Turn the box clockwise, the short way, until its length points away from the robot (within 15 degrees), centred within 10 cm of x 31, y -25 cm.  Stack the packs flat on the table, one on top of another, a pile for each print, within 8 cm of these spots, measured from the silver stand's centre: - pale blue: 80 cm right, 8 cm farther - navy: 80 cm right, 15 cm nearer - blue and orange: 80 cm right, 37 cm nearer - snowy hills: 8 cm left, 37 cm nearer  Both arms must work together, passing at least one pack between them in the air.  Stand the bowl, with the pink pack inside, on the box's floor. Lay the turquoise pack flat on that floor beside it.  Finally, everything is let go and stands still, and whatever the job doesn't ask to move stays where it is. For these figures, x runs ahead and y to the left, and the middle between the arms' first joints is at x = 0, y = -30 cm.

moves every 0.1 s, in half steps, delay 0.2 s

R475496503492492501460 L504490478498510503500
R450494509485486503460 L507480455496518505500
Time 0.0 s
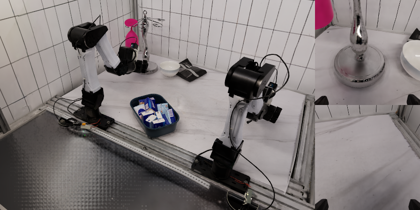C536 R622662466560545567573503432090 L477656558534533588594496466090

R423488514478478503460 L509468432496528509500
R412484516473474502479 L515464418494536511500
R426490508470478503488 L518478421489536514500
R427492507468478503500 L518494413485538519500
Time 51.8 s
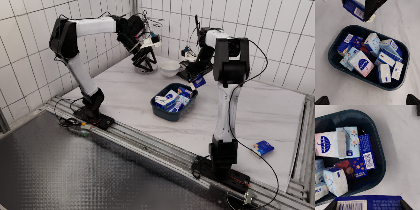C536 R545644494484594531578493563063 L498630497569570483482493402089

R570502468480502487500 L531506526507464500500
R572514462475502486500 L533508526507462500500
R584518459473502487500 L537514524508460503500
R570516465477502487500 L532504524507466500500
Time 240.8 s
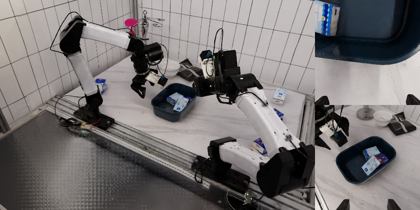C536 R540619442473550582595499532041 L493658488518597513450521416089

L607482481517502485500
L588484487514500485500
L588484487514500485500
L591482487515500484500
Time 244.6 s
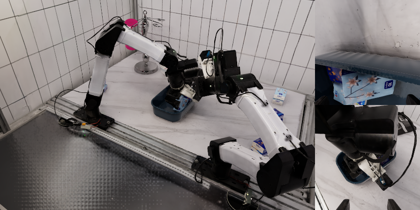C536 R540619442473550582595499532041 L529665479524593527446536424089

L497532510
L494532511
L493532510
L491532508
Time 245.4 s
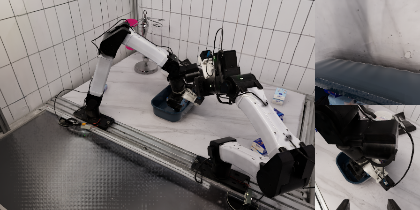C536 R540619442473550582595499532041 L532671481525593528448537423089

L486516502501502506500
L485516503501504506500
L488512503501502506500
L493506502
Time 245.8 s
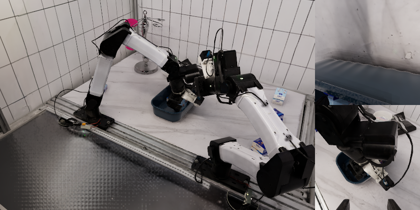C536 R540619442473550582595499532041 L531672482525593528447537424089

hold
hold
hold
L499502502500500500468
L497502500500500500468
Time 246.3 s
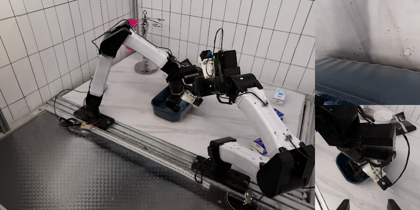C536 R540619442473550582595499532041 L530673482524593528446537424089

L500500500500500500483
L500500500500500500492
L500500500500500500492
L500500500500500500492
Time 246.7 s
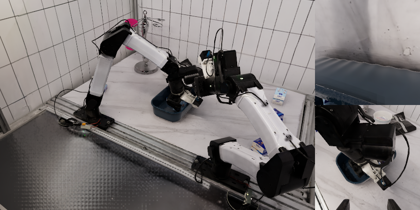C536 R540619442473550582595499532041 L530673482523593528446536424066

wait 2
L500478500
L500456500
L503414500
L506378499
L506356499
L498350499
L488390499
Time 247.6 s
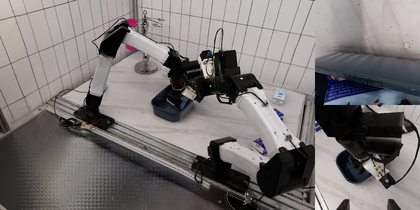C536 R540619442473550582595499532041 L531665482522593528446536424066

L480434497
L478468496
L485474496
L495472496
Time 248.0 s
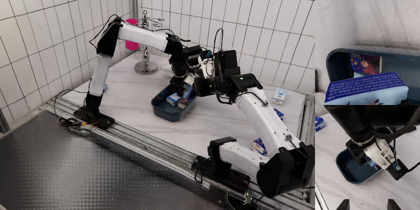C536 R540619442473550582595499532041 L532652482523593528446536424066

L500470497499500494490
L502470497500500493490
L504472498499502492490
L504480498500500493490
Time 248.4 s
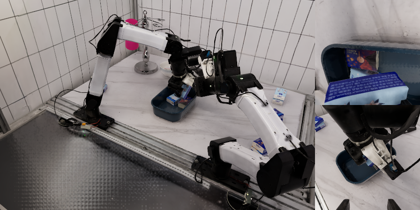C536 R540619442473550582595499532041 L530651482521594528445535424066

L504492498
L504502498
L502506501
L502506501
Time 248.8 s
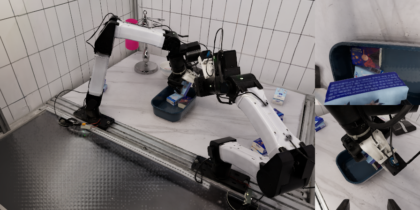C536 R540619442473550582595499532041 L530648482524593528447537424066

L500506500
L500506500
L500506500
L500506500
L500506500
L500506500
L500506500
R504502508496504509534 L504500501492496494490
R506502515492506517534 L509496502487494487490
R508502526485510529519 L516490499477488477490
R504498531482508539500 L517484501469484468490
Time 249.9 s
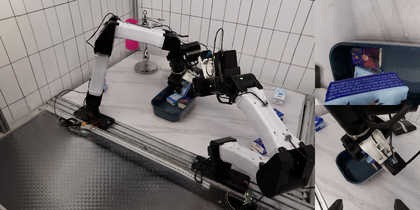C536 R541619443473551582595500531065 L530648482524593528447537424065

R499490534482508547500 L518474499462482461490
R496484535484506551500 L524462495461482455490
R492480534484504553500 L530456490459482451490
R492480534486506555500 L534458488459482451490
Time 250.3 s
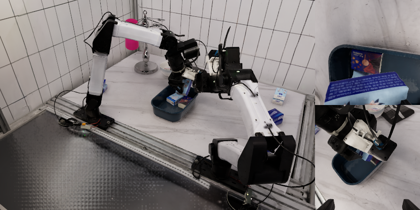C536 R545622448474557578596518520075 L532648484532593519457532415065

R492480534486506555500 L534462488458484453490
R492480534486506555500 L534460491459484451490
R494480534485508552500 L534456491458484450490
R496478535485508552500 L537452491459484448490
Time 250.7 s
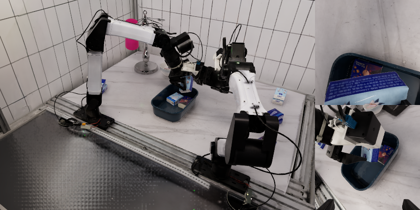C536 R547622453465558574590542509075 L534645484548587508472524407065

R499478534485508552500 L539446492459484448490
R500478536485510552500 L539444492460484447490
R500480536484510551500 L538442494460484447490
R500478533484510551500 L538440494461484445490
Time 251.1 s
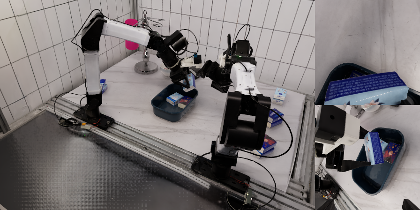C536 R549623460457557570577563496075 L537643485563578499486510402065

R502476534484510551500 L539436495460484444490
R503480535483512552500 L538434496461484442490
R503482535483512552500 L537430498461484442490
R503480535483512552500 L534426498463484444490
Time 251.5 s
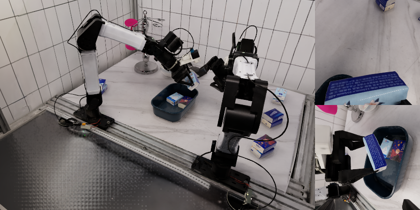C536 R551623465449554567560578482075 L541641485576564494498494400065

R505478536483512552500 L533420500464484442490
R505478536483512552500 L530418503465482440490
R506478538483512552500 L528418503465482440490
R506480535482512549500 L526418505467484442490
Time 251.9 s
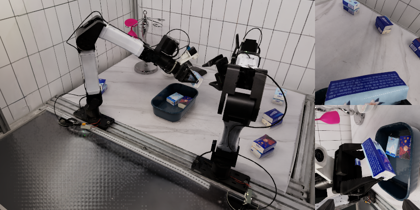C536 R553623471443549566538587468075 L545638485588548493506476403065

R503478525489508537500 L520426503475488453490
R503478522492506534500 L518438503479490459490
R501478521491504531500 L513456503483492467490
R503482522491504531500 L510470503485492471490
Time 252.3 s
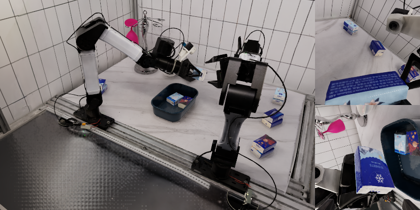C536 R554623476438543565517589457075 L548630486596528496508460409065

R504484518493504525500 L507478500488494476490
R503484515493504525500 L504478498493496482490
R503486515493504525500 L502480497497498485490
R504488518493504525500 L500484497499500489490
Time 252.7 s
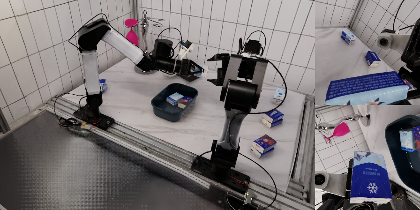C536 R556622479436539566504587452075 L550628487598518498507452413065

R502488514494502521500 L500488497500500490490
R501488508499500514500 L500492497502500491490
R499488504500498510500 L500494497502500494490
R499490502502498507500 L500496497
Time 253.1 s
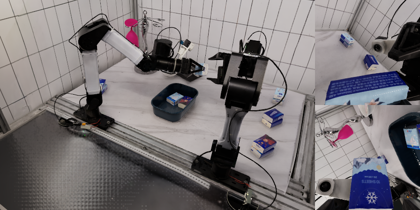C536 R556622482434536566494585448075 L550626487599515499506450414065

R497492500
R497492500
R498494499
hold
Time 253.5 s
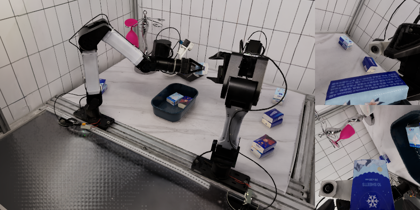C536 R556621482434534566492585448075 L550625486599512499505451413065

hold
hold
hold
R490506507498498499500
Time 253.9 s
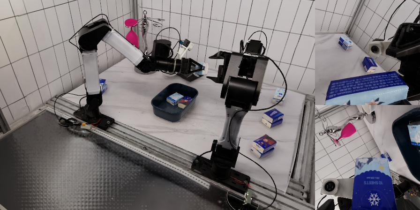C536 R556621482432533566491585448075 L550625486599512499505451413065

R479512514498496499500
R471518521497494498500
R466518524
R472516524
R483510519
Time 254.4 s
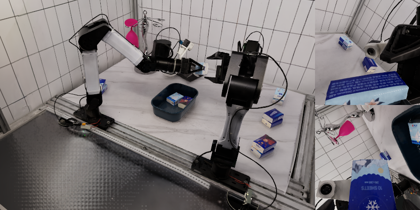C536 R553622483430533563492584447075 L550625486599512499505451413065

R488512519
R491516518498504496500
R489522517497504498500
R488522516497504498500
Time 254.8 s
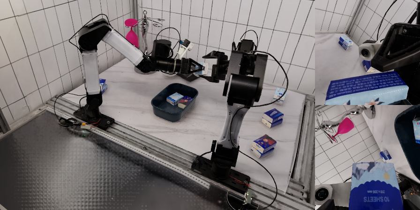C536 R550622486429533563493585448075 L550625486599512499505451413065

R486520515497504498500
R489520511495504496500
R494522508495504496500
R498520503495506496500
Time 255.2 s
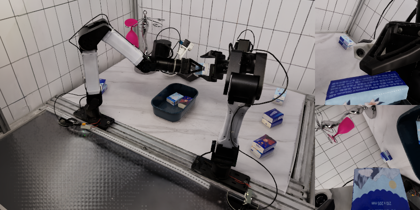C536 R548623488429532562493585448075 L550626486599513499505451413065

R499518502495504496500
R499518502497504498500
R497518500497504498500
R498516499
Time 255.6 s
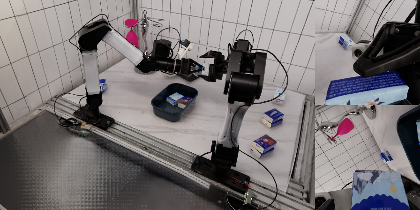C536 R548623489429533563493585448075 L550626486599513499505451413065

R498512499
hold
hold
hold
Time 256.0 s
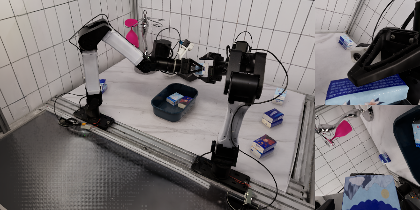C536 R548625489431534563493584447075 L550626486599513499505451413065

hold
hold
R500496497500500500460
R500496497500500500460
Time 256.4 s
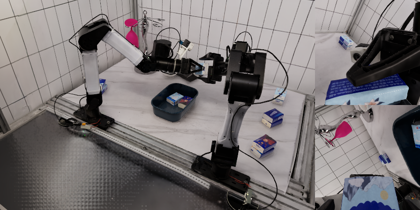C536 R548626489431534564493584447075 L550626486599513499505451413065

R500496497500500500477
R498496499501498498493
R498496499501498498493
R500494500501498498493
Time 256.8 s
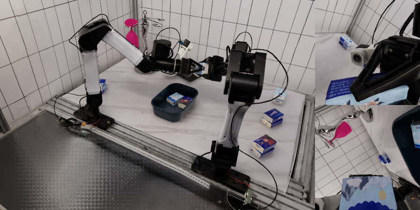C536 R548626489431535563493584446042 L550625486599512499506451413065

R500496500
R500496500
R500496500
R500496500
R500496500
R500496500
hold
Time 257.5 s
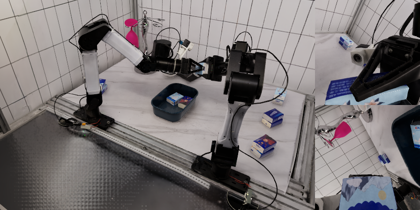C536 R548626489431535563493584446042 L550625486599512499506451413065

hold
hold
hold
hold
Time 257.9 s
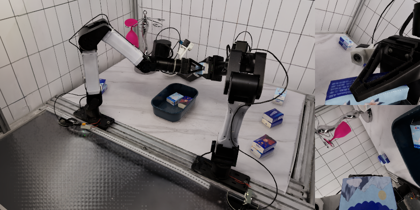C536 R548626489431535563494584446042 L550625486599512499505451413065

hold
hold
L500502500500500500525
L500502500500500500525
L500500500500500500517
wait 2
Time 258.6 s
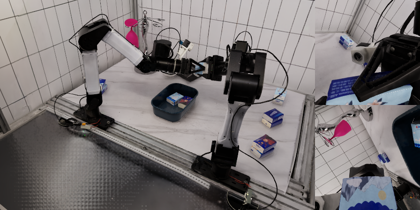C536 R547625489430535563494584447042 L550626486599513499506451413088

L500496500
L476494502
L452492501
L424484497505502504500
L412468500509502504500
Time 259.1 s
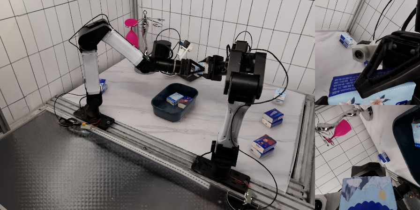C536 R547625489430535563494584447042 L548628486599515499507450413088

L414468497511504509500
R521506506499502492490 L414486490515506519500
R541510509499502484490 L413506486518506532500
R546514510500502480504 L423518486519506535500
